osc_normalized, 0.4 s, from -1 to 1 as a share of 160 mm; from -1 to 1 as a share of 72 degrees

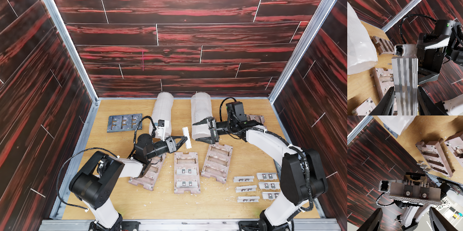R 346 -44 211, 5 94 -33, -72 -19 -67, 62. L 327 17 183, 42 -91 -3, -52 -26 81, 28. Camera -111 57 890, 63 0 -78, 0 -100 -1

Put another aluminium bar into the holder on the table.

[0.003, -0.006, -0.001, 0.000, -0.001, -0.001, -0.39, -0.011, 0.005, 0.000, -0.003, 0.004, 0.003, 1.00]
